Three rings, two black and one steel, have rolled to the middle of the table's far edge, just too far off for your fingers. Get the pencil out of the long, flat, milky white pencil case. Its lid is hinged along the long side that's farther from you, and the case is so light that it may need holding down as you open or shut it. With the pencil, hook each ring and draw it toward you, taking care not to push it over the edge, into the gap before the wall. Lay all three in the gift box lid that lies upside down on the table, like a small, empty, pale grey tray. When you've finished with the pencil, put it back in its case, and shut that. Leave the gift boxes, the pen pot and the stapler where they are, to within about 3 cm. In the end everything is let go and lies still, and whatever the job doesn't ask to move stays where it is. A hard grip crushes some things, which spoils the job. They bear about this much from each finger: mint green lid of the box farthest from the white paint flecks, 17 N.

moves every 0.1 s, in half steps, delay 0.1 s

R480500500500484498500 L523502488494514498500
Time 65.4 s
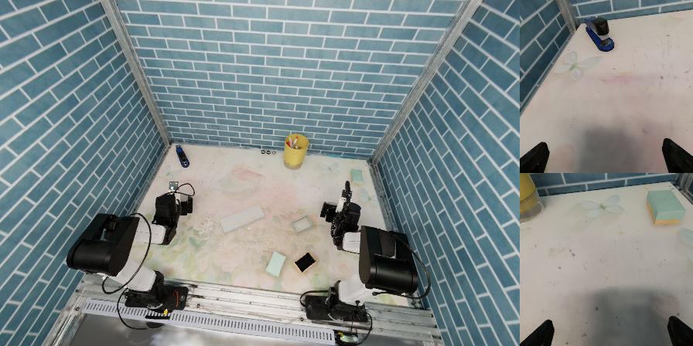C551 R585702370515542590598503482093 L413701374477541588596523515094

R458500499500468494500 L548504474490530499500
R440500499499454492500 L567506462486542499500
R430500500499448490500 L579504457484550499500
R426496500499444490500 L585508457482554499500
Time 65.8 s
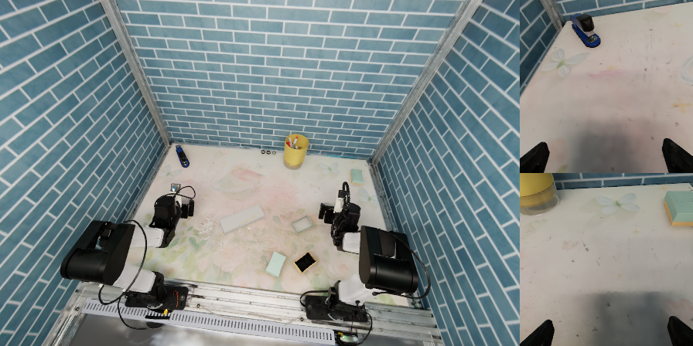C551 R580702370504542590600500495093 L418701371487545589598522503094

R422496498501442490500 L586514453480554500500
R420492500501440490500 L588518449478556500500
R418488505503438492500 L588520447476556500500
R418484507503438492500 L586518447478556500495
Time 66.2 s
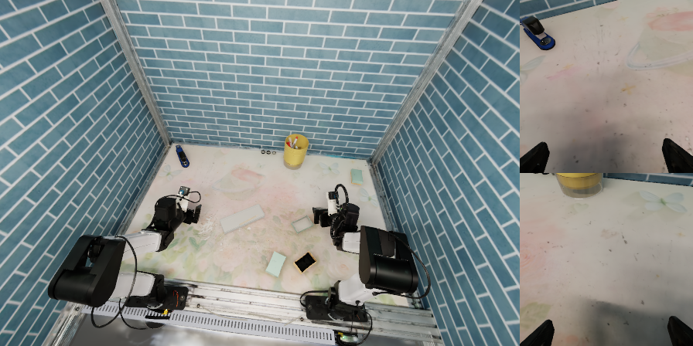C551 R572704369486545588599497517093 L427701366507550586596520481094

R416486507503438492500 L586512449480556500495
R416494501501438492500 L586504453482556499500
R417500497499438492500 L589496457484556497500
R419500495499438492500 L589492457486556497500
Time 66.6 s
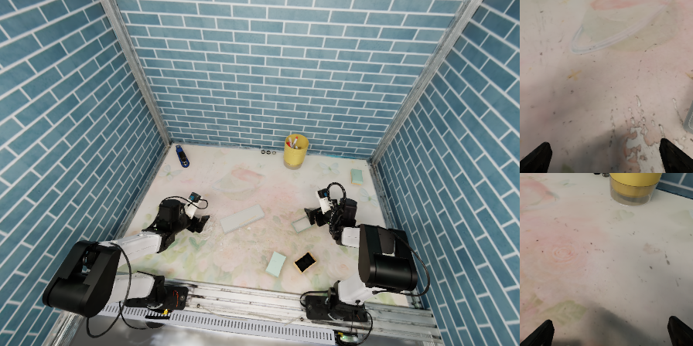C551 R560702370461545581588492546093 L440705357531561573586514452089

R419498495499438492500 L587492455486556495500
R417498493499438492500 L584496451484556497500
R419500489497438492500 L584498451484556497500
R421502486497438492495 L584500449482558497495
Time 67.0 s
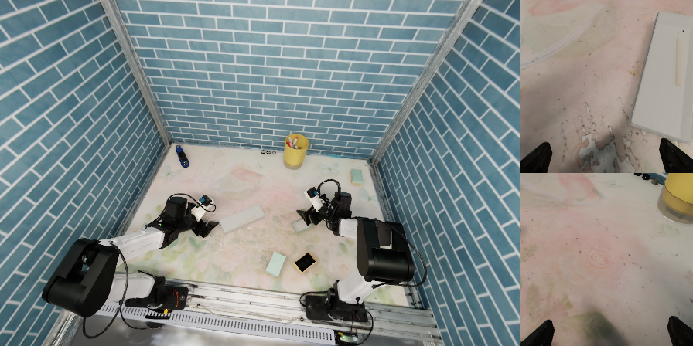C551 R550702371443547567571488569093 L451705352549566558571508430089

R422504484495438492495 L582500447482558495495
R422504480496438494500 L557498461488542495500
R422504478494440495500 L534496473494526496500
R424504474494440495500 L517494485498514498500
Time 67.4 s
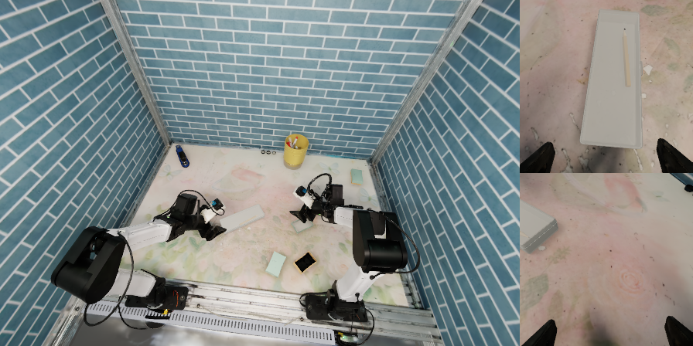C551 R539702371429551549548485586089 L460706347561569540554501416085

R426504474494440495500 L513492491500510498500
R425504472492440495500 L512490495500508498500
R427504470492440495500 L512490495500508498500
R429504468490440495500 L510490497500506498500
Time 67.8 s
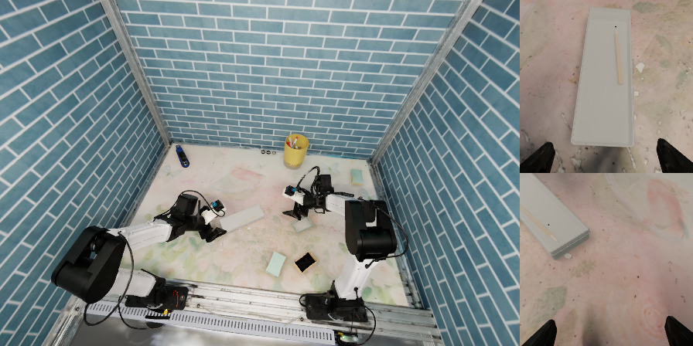C551 R529703371421555528522483596089 L461706345562569537551500414085

R431504465490440495500 L508492499
R433504463488442495500 L504496500
R432502459486442495500
R452502458486458499500
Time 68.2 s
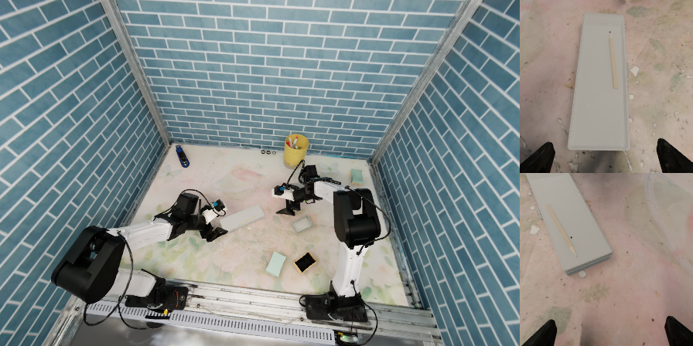C551 R519703372420560505493482598089 L462705345563569535549499413085

R459500459486460499500
R465500459484464497500
R461498469486464497500
R469498466486474499500
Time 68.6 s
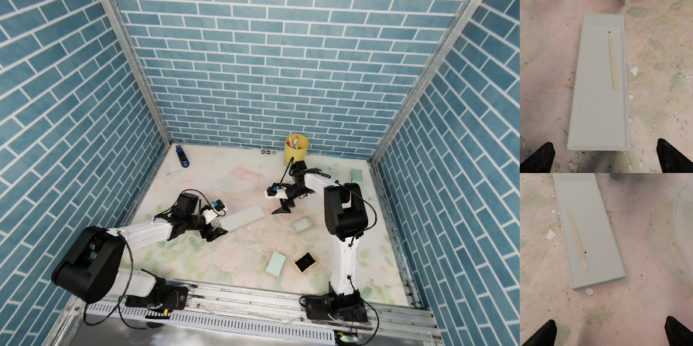C551 R512703371422562490474482595089 L462705345563569535549499413085

R477500464486478497500
R483502467486480497500
R482502475486480497500
R480502474486480497500
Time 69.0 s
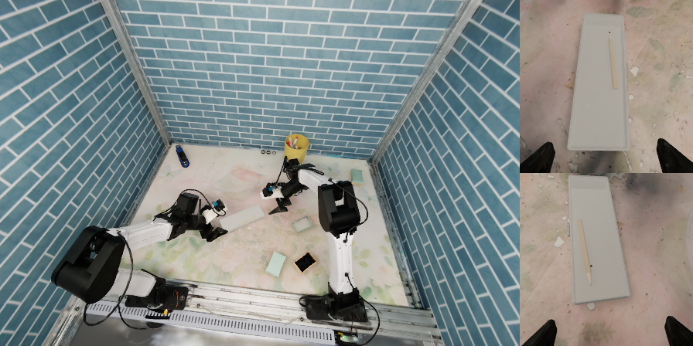C551 R508703370424562481463483591089 L462705345563569535549499413085

R479504470486480495500
R481502469486480495500
R486502471486484495500
R494502472486490495500
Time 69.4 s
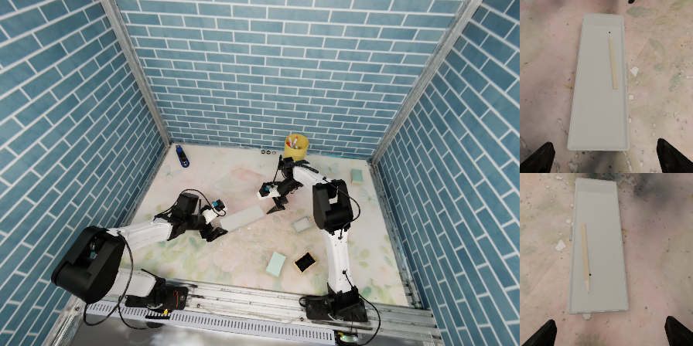C551 R506703370426563475456484588089 L462705345563569535549499413085

R498502472486494497500
R500502474486496497500
R498500476488498497500
R498500478488498497500
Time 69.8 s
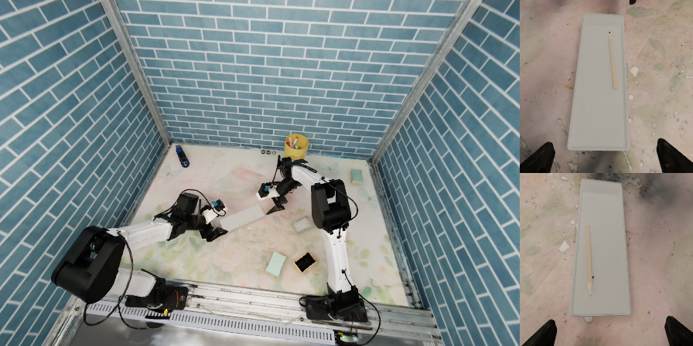C551 R505703369428563472453485587089 L462705345563569535549499413085

R498500480490498499500
R499500486492498499500
R499500492
hold
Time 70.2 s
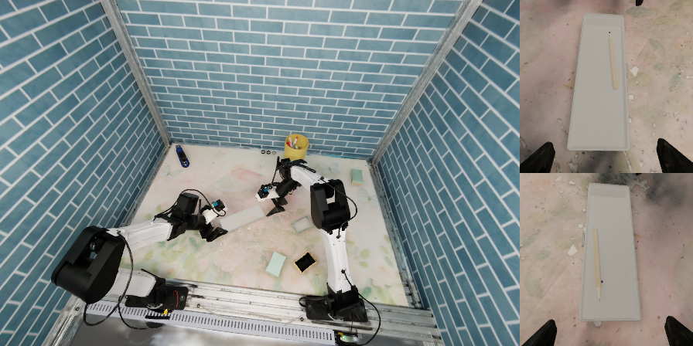C551 R505704367429563469452489587089 L462705345563569535549499413085

hold
hold
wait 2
R498514506500504502495 L523508516502502500500
R499528512500506502495 L549514530500506500500
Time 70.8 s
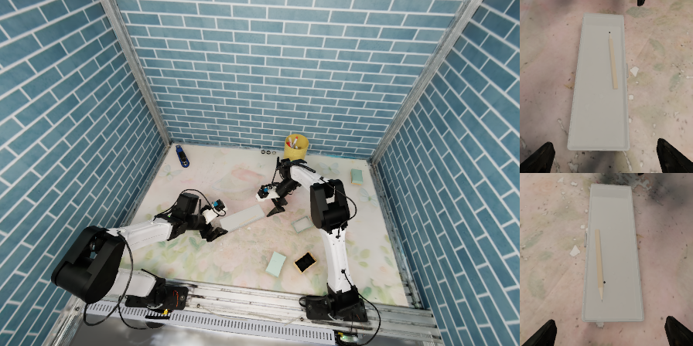C551 R505704366429563468452490587089 L462705345563569535549499413085

R499530512500506502494 L547514530
R496536504498506500495 L547512538504502498495
R492536499498506500500 L547512540506500498495
R488536495 L545522536
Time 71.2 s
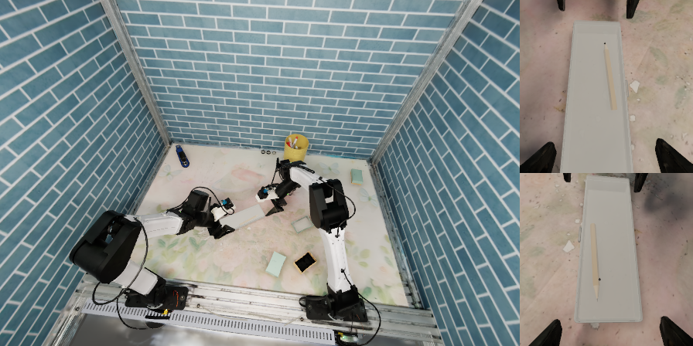C551 R505707367429563469452489587080 L470708349565570531545498411081

R483536493 L532528527
R486526497498504500495 L513516517504496500495
R492518501498504502495 L505506514504496500495
R498512504498504502494 L501498510504496498494
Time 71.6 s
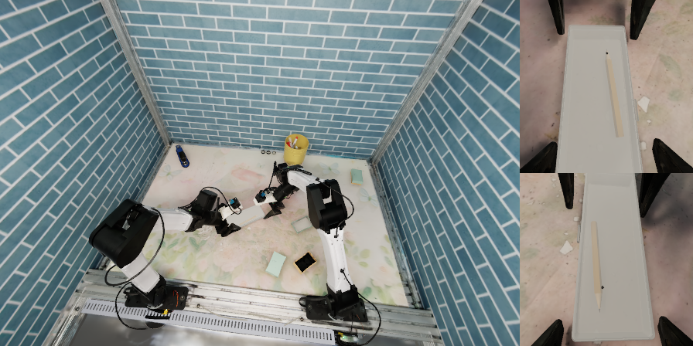C551 R502711366429563469452489587076 L475712352565570531544499410077

R500508504498504502494 L501498508504496498494
R500508502498504500494 L498500506502498500494
R500506502498504500494 L496504504500498500494
R500506502498504500494 L496504502500498502494
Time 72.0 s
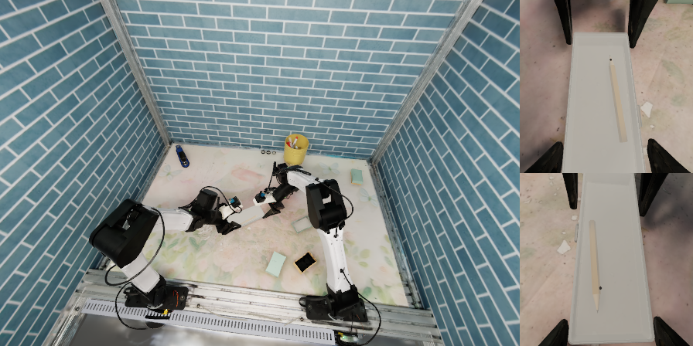C551 R502711367429563469453489587068 L476711353565568532545500411068

R502506500498502500494 L498504500500498502494
R502504498498502500494 L498504500498498500494
R502504498498502500495 L498504500498498500495
R502504498498502500495 L498504500498498500495
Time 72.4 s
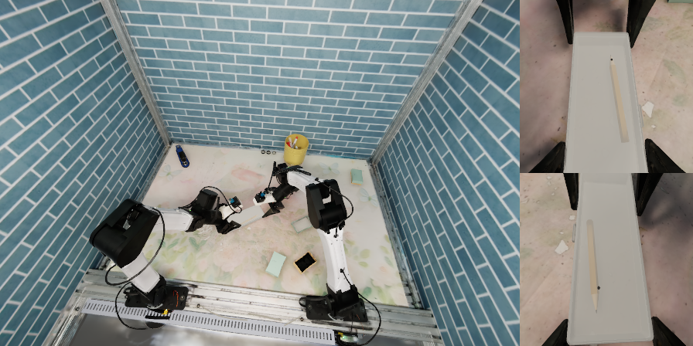C551 R502711367428563470453489588065 L476711353565568533545500411064

R502504498498502500507 L499500488483498493507
R502504500 L500498476469498486500
R502504500496502498500 L502492478452500480500
R500504500 L502488478440500475500
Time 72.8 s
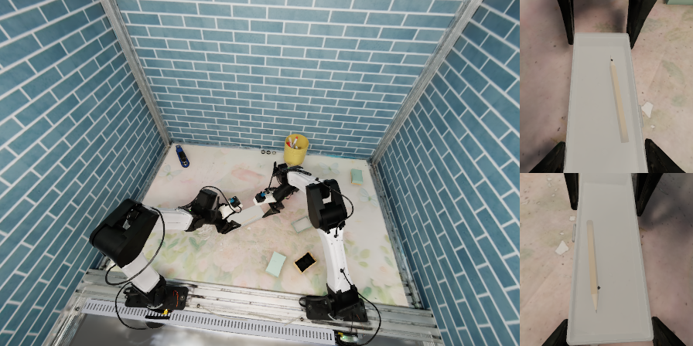C551 R502711367428562470453489588065 L476711353566568532545499411064

R500504502 L502486480431500471500
R500504502 L500484480429500470500
R498504500 L499484486427500470500
R498504500498498498507 L497484492427500470500
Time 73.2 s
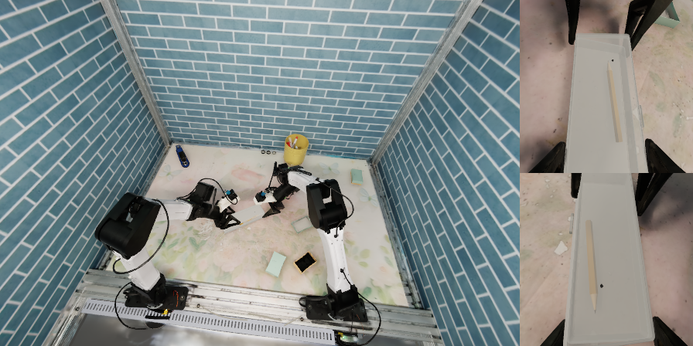C551 R502711367427562470455490589067 L475709354574565515542471414064

R498504500 L498488494442498479500
R498504496 L498494494459498485500
R497504492500496498515 L499496488471498492500
R497504492500496498515 L499498486478498496500
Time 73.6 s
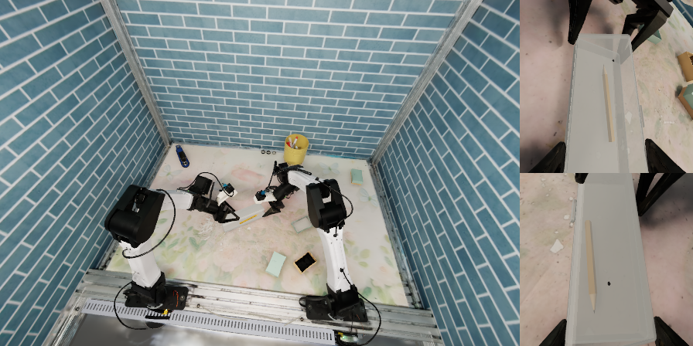C551 R502711368427562470456491589071 L475707357581559503539451422065

R498502494500496498509 L499500486482498497500
R504492500 L497502484486500499500
R506492505 L497502484488500499500
R506492505 L497502484488502499500
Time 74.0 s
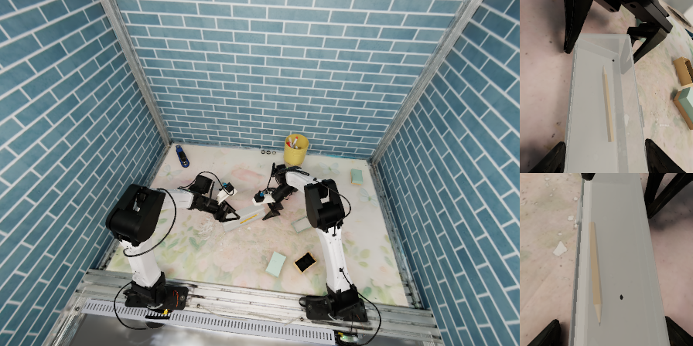C551 R501713366428562468454493589082 L476707357581558502539448424065

R504492506 L497502486490502499518
R504492506 L497502488492502501518
R504492506 L498500494496500498511
R502492506 L500494502
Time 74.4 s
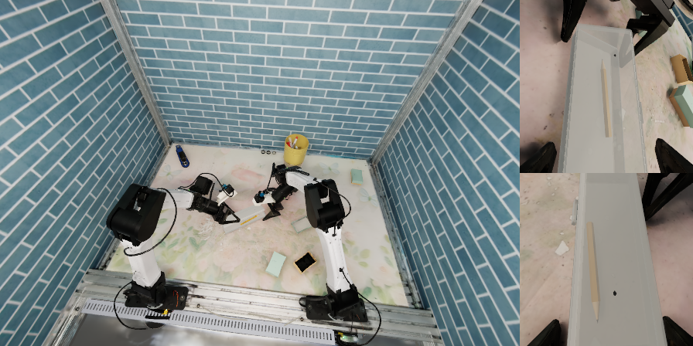C551 R502713366429562467453493588082 L475708355581559498540444427082

R500492506 L502492504
R500492506 L502494504
R500492506 L497496510518502505500
R498492504 L489498515533502511500
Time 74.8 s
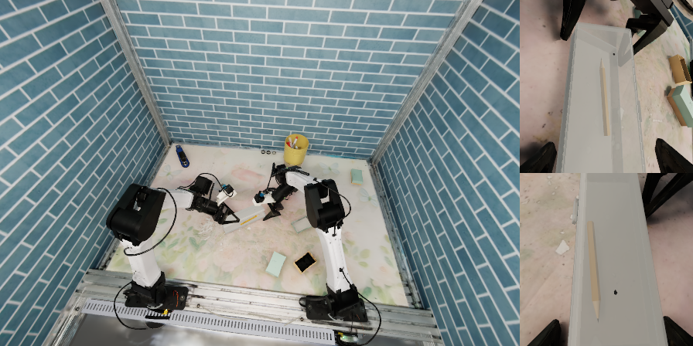C551 R502713366429563467453493588082 L475708354581559497539442428082

R496492504 L485498513546502518500
R496492504 L481494508556500524500
R494492502 L483486509560500527500
R490492499498500500500 L489484513564500527500
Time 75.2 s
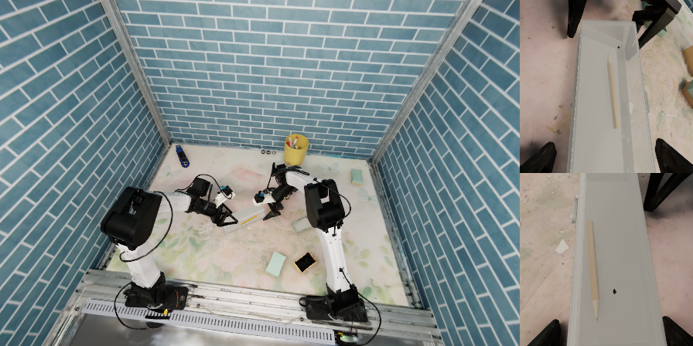C551 R502713366430563468453493588082 L472708354577563506543457421082

R486492497496500500500 L493486519565500529500
R484490495494502498500 L492490521563500529500
R483496489490502497500 L492488525563498529500
R481500484486502495500 L492484527564498527500
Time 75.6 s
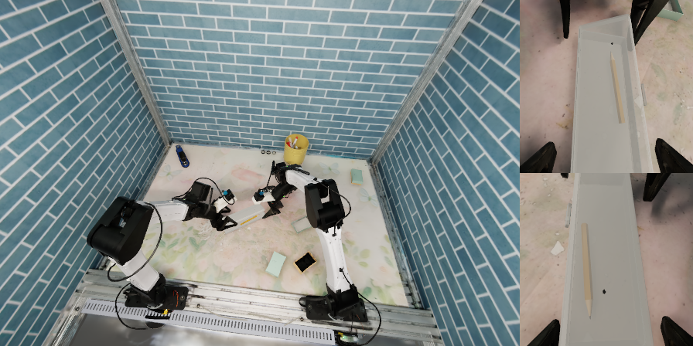C551 R501711368429563469453492588082 L472708354569569522544483412082

R481502484486500495500 L494482527564498527500
R480506482484502495500 L494478529566496527500
R486514481484502495500 L494474531566496527500
R492522481484502495500 L492472531566496527500
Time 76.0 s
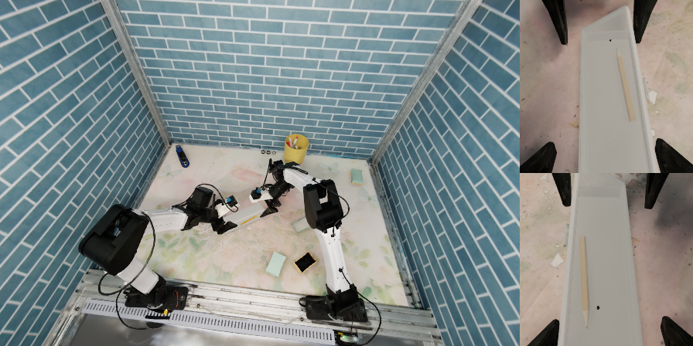C551 R499708368430563468453493588082 L471708354562570535543507410082

R495522484486502495500 L492472527562496523500
R495524488488502497500 L493476519556494520500
R495524488488502497500 L495478512553494516500
R495526488488502497500 L497474514543494511500
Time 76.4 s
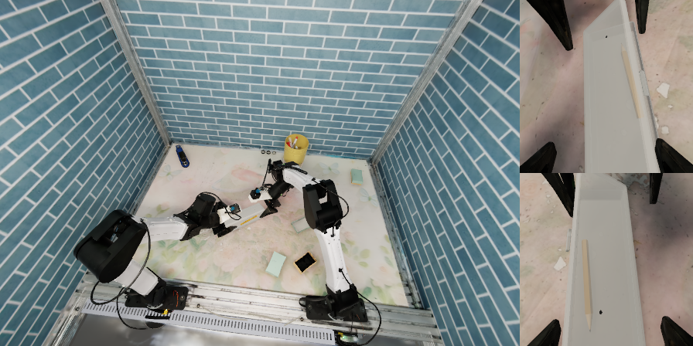C551 R498708367430563467453495588082 L471708354555566552539535415082

R495522488490500497500 L493476517531494508500
R495512492494500498500 L491480517521492506500
R498500496 L493482515516494505500
R498494500 L495482510514494503500
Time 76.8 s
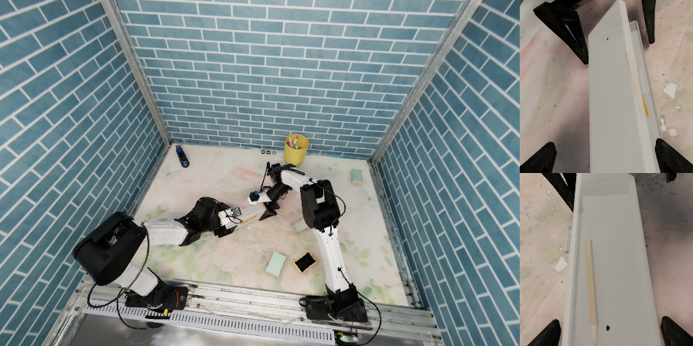C551 R498712365431563464454501589082 L471707354552562558538544419082

R500494502 L497482508514496501500
R500496502 L499484508512496499500
R500494502 L500486506508498499500
R500496502 L502492506
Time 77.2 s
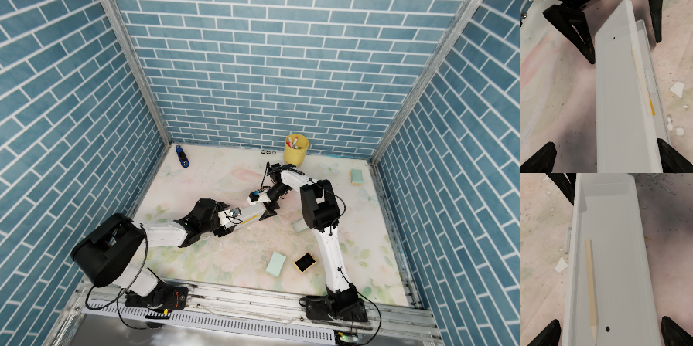C551 R498712365431563464454501589082 L470706355550560562539549422082

R500496502 L502496502
R500496502
R500496502
R500496500
R500496502
R500496500500500502495
R500496500500500502495
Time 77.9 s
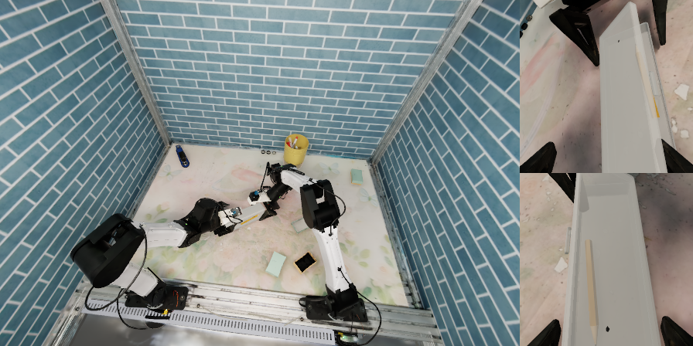C551 R498712365431563464454501589082 L470705356550559563539550423082

R500496500500500502495
R500496500502500502495
R500498500502500500495
R500498500500500500495
